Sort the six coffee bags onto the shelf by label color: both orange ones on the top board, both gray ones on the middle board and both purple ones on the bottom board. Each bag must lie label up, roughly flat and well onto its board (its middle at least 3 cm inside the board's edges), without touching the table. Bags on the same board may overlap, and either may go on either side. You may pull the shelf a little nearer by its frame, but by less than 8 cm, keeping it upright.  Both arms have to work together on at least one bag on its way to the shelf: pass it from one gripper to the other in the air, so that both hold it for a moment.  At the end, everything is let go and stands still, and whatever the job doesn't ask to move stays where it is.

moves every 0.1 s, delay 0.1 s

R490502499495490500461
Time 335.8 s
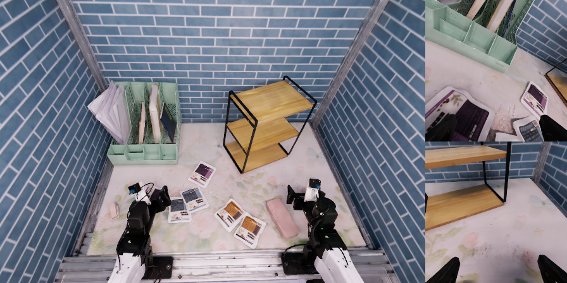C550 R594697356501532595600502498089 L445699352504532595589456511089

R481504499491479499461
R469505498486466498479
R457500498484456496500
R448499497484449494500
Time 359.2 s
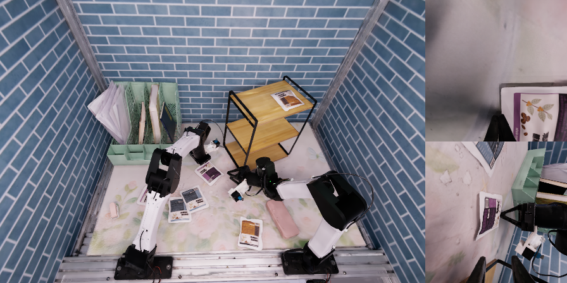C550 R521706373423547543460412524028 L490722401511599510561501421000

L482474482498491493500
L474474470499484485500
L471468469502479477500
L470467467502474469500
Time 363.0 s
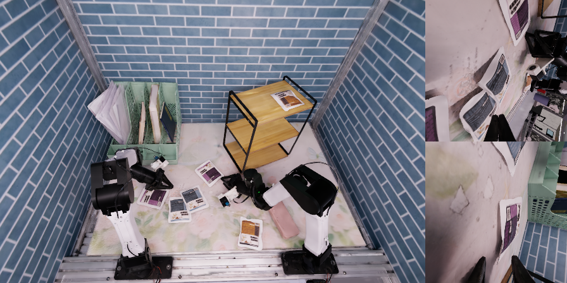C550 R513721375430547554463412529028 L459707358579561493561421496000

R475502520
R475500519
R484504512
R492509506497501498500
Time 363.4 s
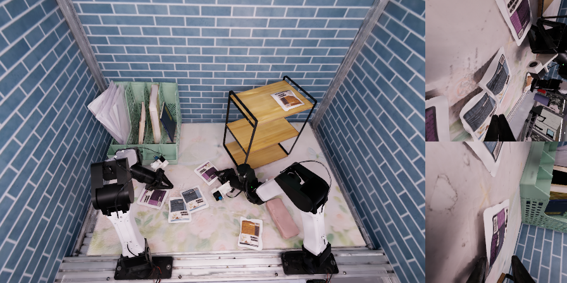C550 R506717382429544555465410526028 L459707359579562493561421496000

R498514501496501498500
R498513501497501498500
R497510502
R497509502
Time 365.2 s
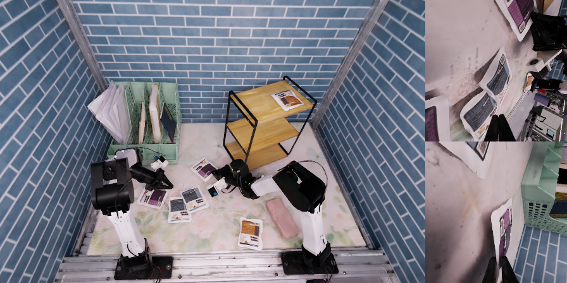C550 R504715382432549554462413531005 L459707359578562493562421496000

R542441456502513502495
R553459445499517499495
R558474443497520497495
R562484443495523496495
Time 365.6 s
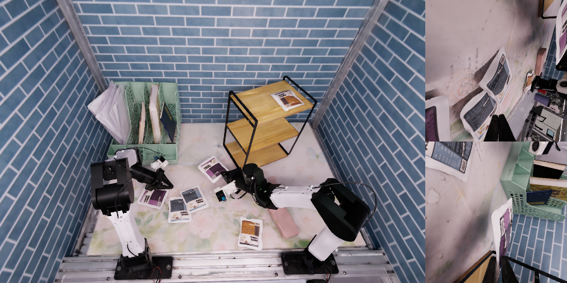C550 R516696366437546563468411533005 L459707359578562493562421496000

R565490444494525495496
R571495448493526495496
R576500452493528494496
R587509470493529493496
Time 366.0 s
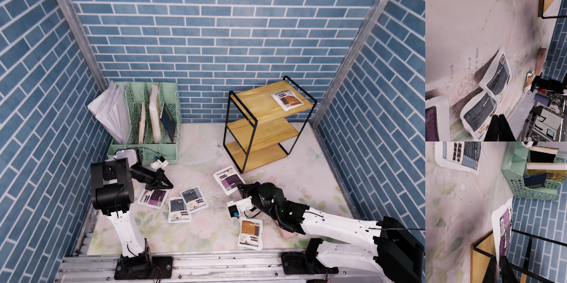C550 R532688347450547573476412540005 L459707359578562493562421496000

R595515486493530493496
R591522516495526493496
R578524536497520494496
R555524553500510495496
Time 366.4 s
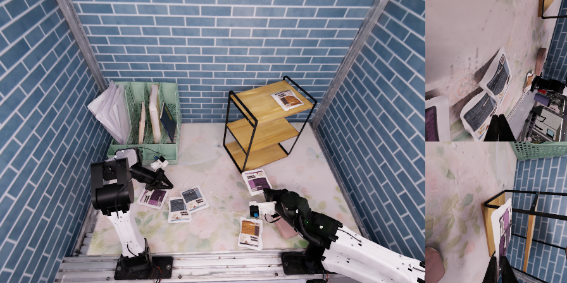C550 R561689350477550584489413549004 L459707359578562493562421496000

R532519560503499498496
R513508570509491502496
R506496577515488504496
R503486583521488505496
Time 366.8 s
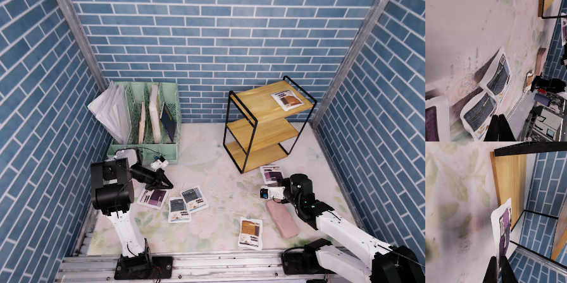C550 R575706368487562577489422561004 L459707359578562493562421496000

R504474590526489505496
R506476590527491505496
R510484586524492503496
R508490568521493502496
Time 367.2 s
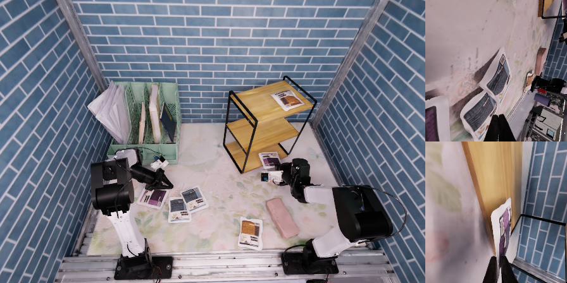C550 R579710395481552583491415551004 L459707359578562493562421496000

R507493553518494501496
R503494535515495501496
R502497526513496500496
R502501517511497500496
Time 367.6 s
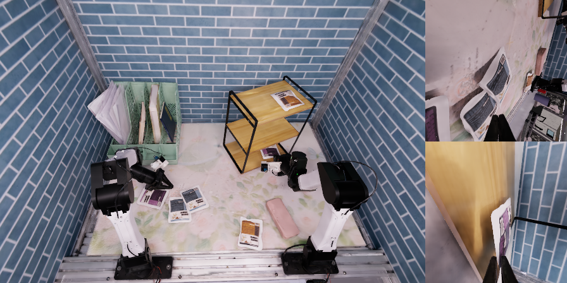C550 R581715408478544587492410544004 L459707359578562493562421496000

R503505513509497500496
R503499509508498499496
R502494506506498499496
R502493502504498499496
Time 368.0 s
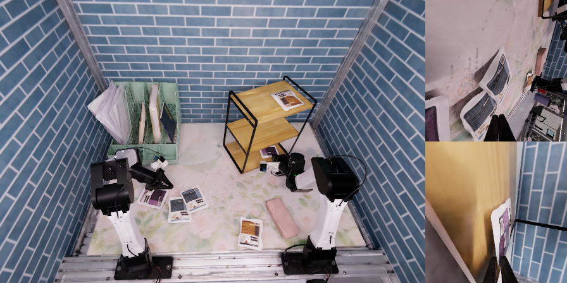C550 R581718411476540588492408540004 L459707359578562493562421496000

R502492502504498499496
R502492502504498499496
R502493502504499499496
R502493502504499499496
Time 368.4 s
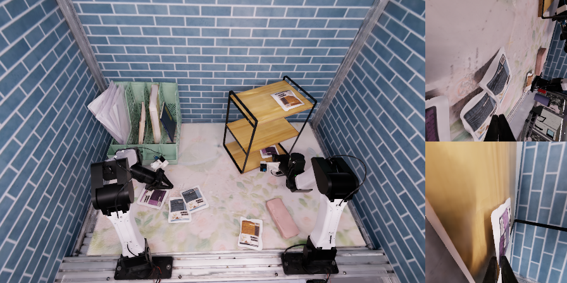C550 R581718411476539589491408538004 L459707359578562493562421496000

R501495501
R500497500
hold
hold
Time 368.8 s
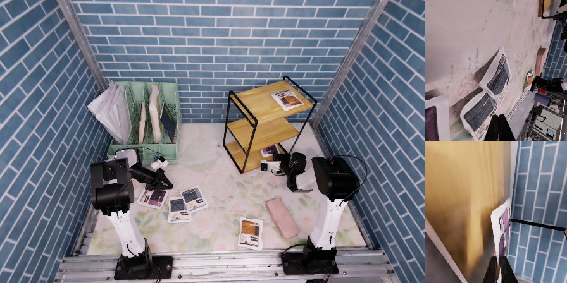C550 R581716412475536590491407535004 L459707359578562493562421496000

R500502498
R500502498
R500502498
R500503498
R500503498
R500502498
R500502499
hold
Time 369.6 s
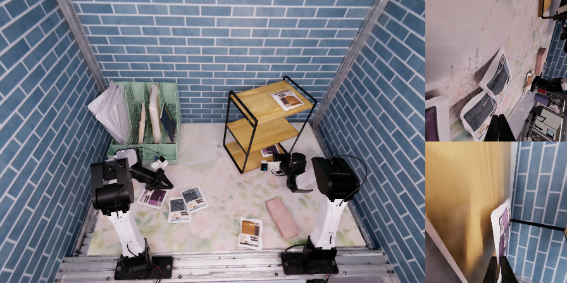C550 R581716412475537590491407535004 L459707359578562493562421496000

hold
hold
R500501500499500500526 L502512499500500500530
R500501500499500500526 L505524499500499500530
R503500487499500500519 L507531498500499500520
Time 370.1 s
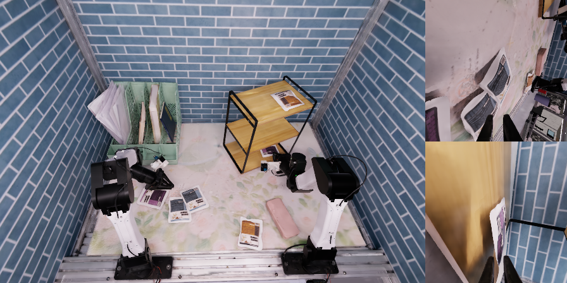C550 R581716412475537590491407535028 L459709359578562494562422496029

R507499475 L508532497
R509491459 L508525501
R510478451 L508520502
R488469447503498500500 L508516502
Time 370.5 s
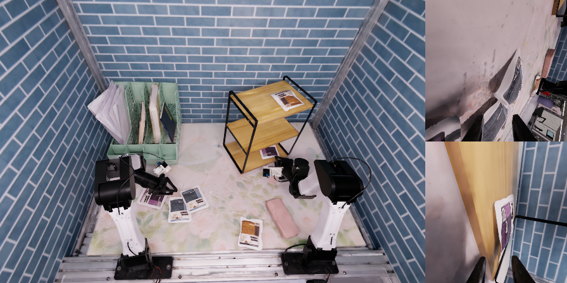C550 R584718399476541588491409540028 L461718358578562493562422497030

R466462450506497500500 L509513500
R448463451506496500500 L512510499
R443467452504498501500 L515508498
R449471454503501502500 L521505497
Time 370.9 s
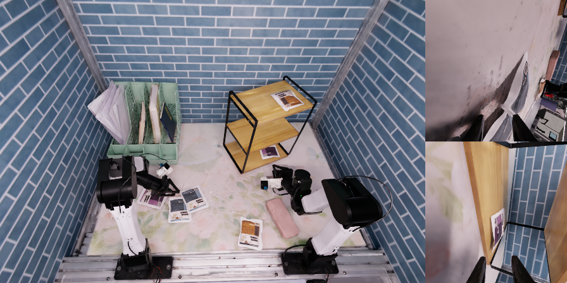C550 R568706381468535588487406533028 L464721358578562494562421497030

R453476454501504502500 L525505496
R457483454499506501500 L527504496
R459486454498507500500 L526504497
R462488456497509499500 L516504499501499503500
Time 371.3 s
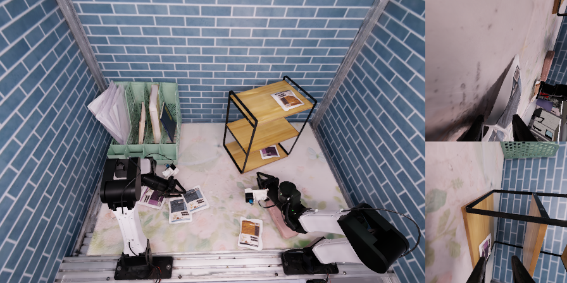C550 R546696364459529586488404527028 L473721357580560493560420497030

R464488457498510498500 L507504500501499503500
R462482461499511499500 L500504500501499503500
R460475463502511501500 L498504500502499503500
R459472463502511501500 L499504500502500503500
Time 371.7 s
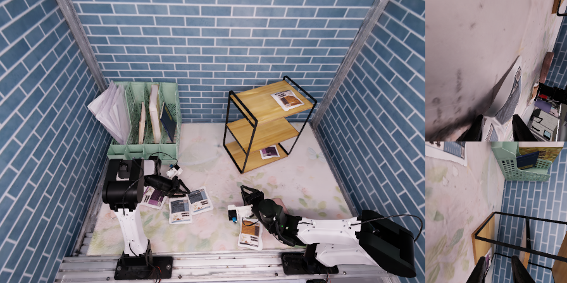C550 R527692346456531584486405528028 L475721357580560493560420499030

R459476462502510500500 L498504499503500503500
R458476461503510500500 L498504499502501503500
R458476461503509501500 L499503500502501503500
R465478468504508501500 L499503500
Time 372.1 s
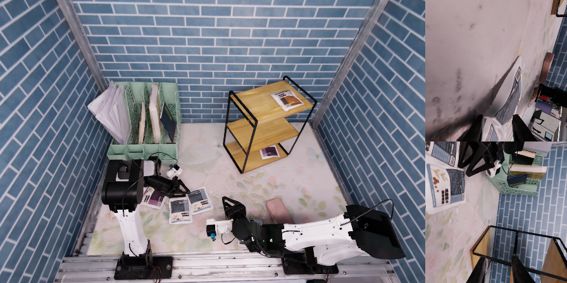C550 R508685330456530585486405527028 L475721357580560494560420498030

R473480475504507501500 L499503500
R490486488503507500500 L499503499
R500490497502507500500 L498503499
R506492502502506500500 L498503499
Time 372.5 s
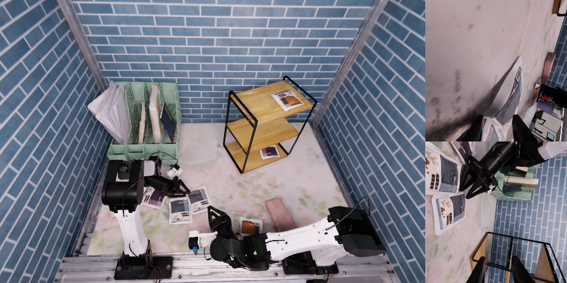C550 R500682323458529586487404526028 L475721357579561494561421497030

R506492502502505500500 L499502499
R503491501502504501500 L499502499
R502490501502503501500 L499502499
R501491500502502501500 L499502499
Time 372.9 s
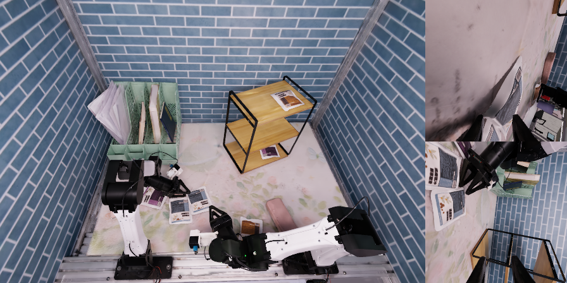C550 R501682324460529587487404525028 L475721357579561494561421497030

R501494500 L499502499
R501497500 L499502499
R500497500 L499502499
R500498500 L499502499
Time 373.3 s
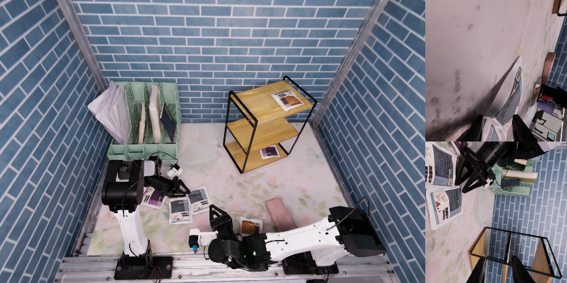C550 R501681324462527588487404524028 L475721357579561494561421497030

R499498500 L499502499
L499502499
L499502499
L499502499
L499502499
L499502499
L499502499
L499502499
L499502499
L486499500
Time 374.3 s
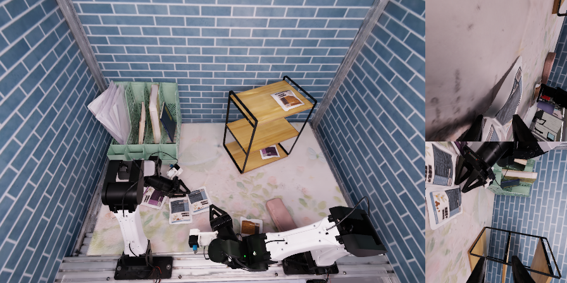C550 R501681324462527588487404524028 L475721357579561494561421497030

L474496501
L465481498499498500500
L460467494498495498500
L466462472498485491500
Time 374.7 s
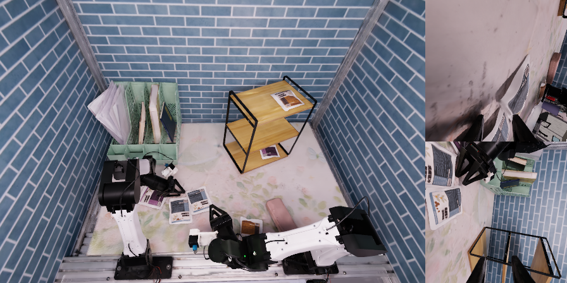C550 R501681324462527588487404524028 L464721357575566496566425499030

L473458454501476485500
L478460441503468481500
L481464445506464478500
L486468461508468479500
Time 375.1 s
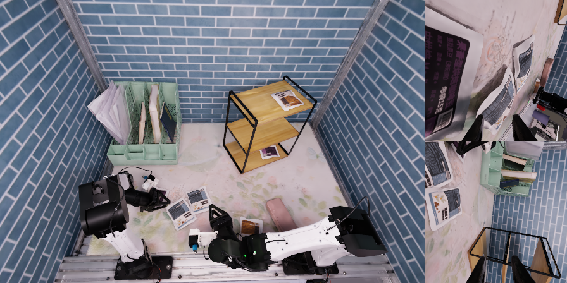C550 R501680324461527588488404524028 L453714338576562519559421518030

L491471471510474480500
L499473488510485484500
L506475498509492487500
L507476506508496489500
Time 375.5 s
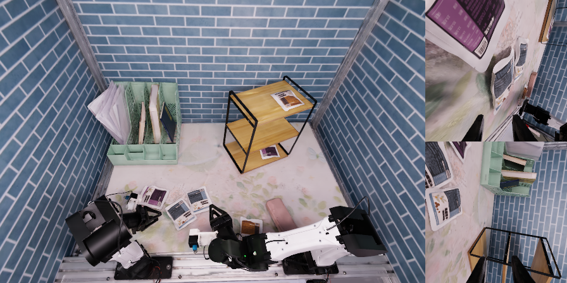C550 R501680324461527588487404524028 L449713329575555536548417527030

L507477508507496490500
L506478508506496489500
L506479509506495490500
L505480509506495491500
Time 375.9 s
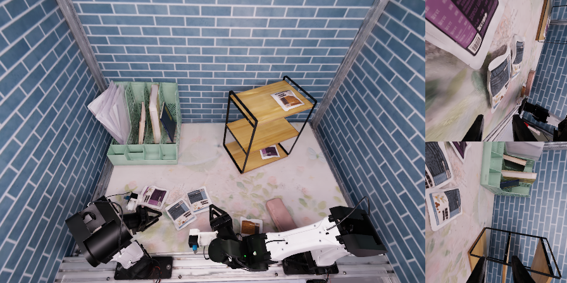C550 R501680324461527588487404524028 L450711329577553536546415525030

L503483509505496493500
L501487507504496494500
L500492506503497496500
L500496504502498498500
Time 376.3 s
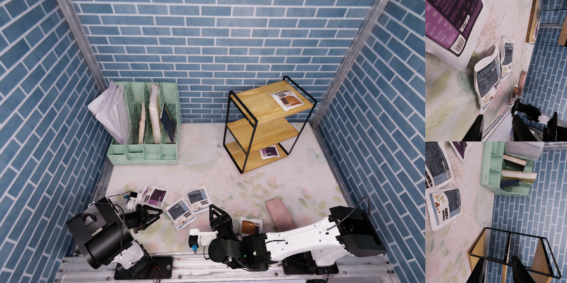C550 R501680324461527588487404524028 L451707330579547540541412523030

L499499503
hold
hold
hold
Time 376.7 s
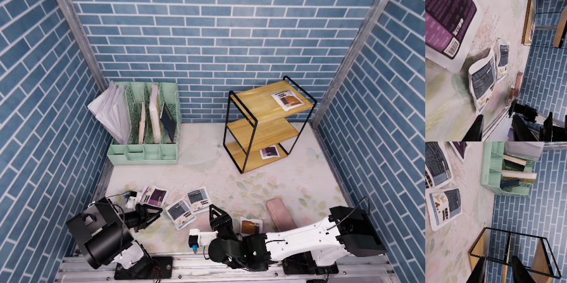C550 R501680324461527588487404524028 L451707331579545542539411523030

hold
hold
hold
hold
hold
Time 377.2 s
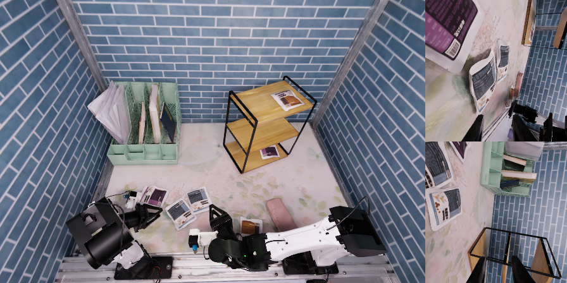C550 R501680324461527588487404524028 L451707331578546542539411523030

hold
L501513494500498500500
L502525489500494500500
L504532489499495500500
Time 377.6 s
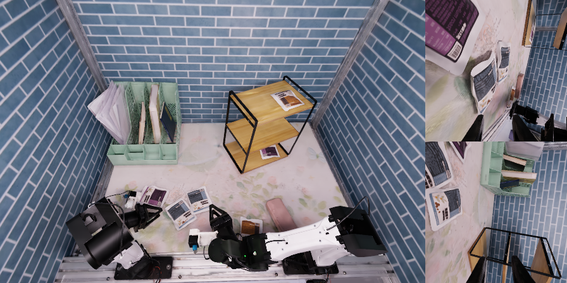C550 R501680324461527588487404524028 L451709330577546544539411524030

L506532494
L504526502
L504523504
L506518503
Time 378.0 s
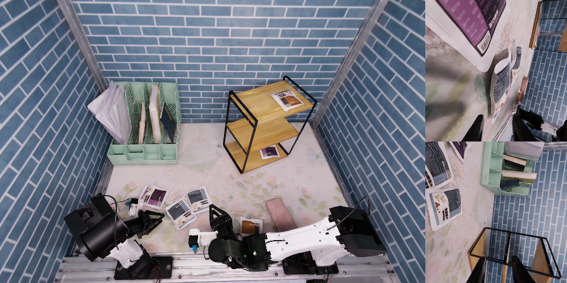C550 R501680324461527588487404524028 L452717329576547545539412525030

L506514503
L510510505
L513508506
L519505509
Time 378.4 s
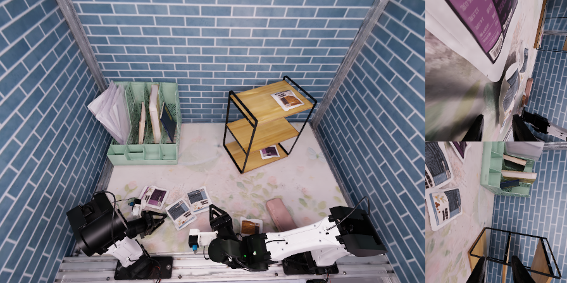C550 R501680324461527588487404524028 L455720331576546545539411524030

L520505511
L520505514
L518504517498496500500
L509504515498494501500
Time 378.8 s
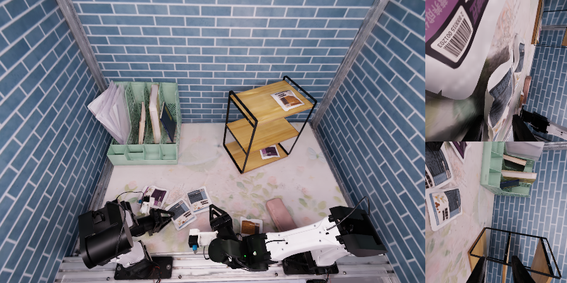C550 R501680324461527588487404524028 L463720333578544543539410522030

L501504512498494501500
L496505508499494502500
L496505504499496502500
L497505501499498502500
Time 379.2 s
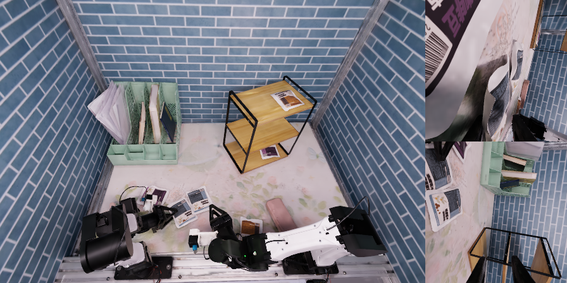C550 R501680324461527588487404524028 L464720336577545546537411525030

L498505499
L499505499
L499505498
L499505498
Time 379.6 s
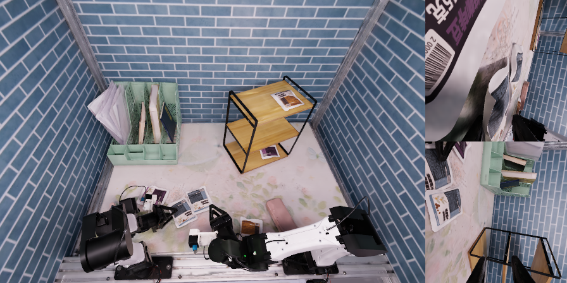C550 R501680324461527588487404524028 L464720336577544546537410524030

L499505498
L500504497
L500504497
L499504497
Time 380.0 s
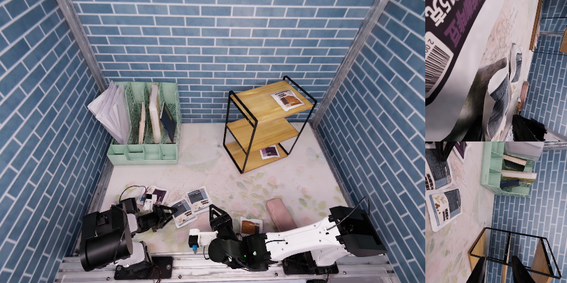C550 R501680324461527588487404524028 L464720336577544547537410524030

L499504497
L499504498
L500503498
L500503498
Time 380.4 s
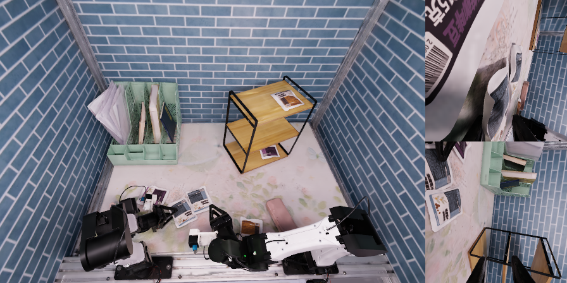C550 R501680324461527588487404524028 L464720336577544547537410524030

L499503498
L499503498
L499503498
L499504498
R514508497488497506500 L502499500498499501470
R526516494476494511500 L506495502498499501470
R542527490462493513500 L508483504501500499489
R551539488453493511500 L506477507503500499494
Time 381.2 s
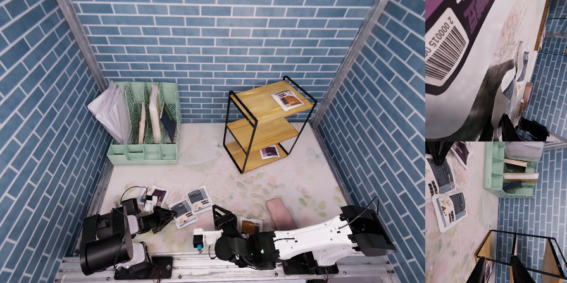C550 R507679323453536581498408539028 L465721335574549545540413528007

R554551484448495505500 L497473503503500497494
R556559479445496499500 L492469500503501494494
R557562474444498492500 L495449509506501490494
R560563470444500487500 L503430518510501487494
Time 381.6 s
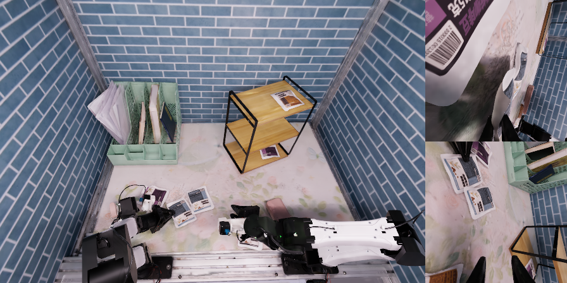C550 R523686324447563557507436577028 L461717336570553548542415533006

R563562466446503481500 L521419532512501485494
R565560463448505477500 L534417542511500483495
R566555462453508473500 L544422551508499483495
R566547463458511470500 L542422561508495485495
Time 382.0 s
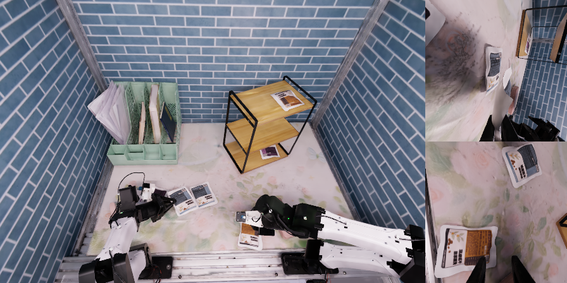C550 R542701321465590526510475596028 L468701344574546550537411527006

R557537467468511472500 L543421569510493487495
R550528472476510474500 L545420572512492487495
R534517478484506482500 L548422571513492488495
R523510483489504488500 L551424570513492489495
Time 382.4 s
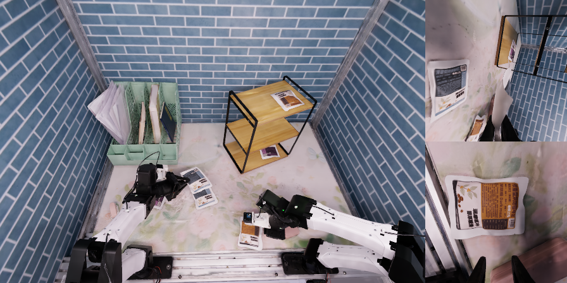C550 R555710315489599506517495598028 L482687363572542555531410529006

R515506487492502493500 L554427568513493490495
R511505490493501494500 L556431566512494490495
R510504491494500495500 L558438564511494491495
R509504491494500495500 L561443562510495492495
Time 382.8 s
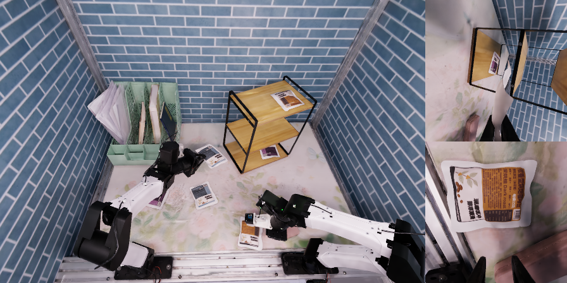C550 R557711315492600505518497598028 L498676384568539562527408528005

R507503492495500496500 L564450559508496493495
R505502494496500498500 L565456557507496494495
R502501496 L564467554505496495495
R501500498 L564477551503497495495
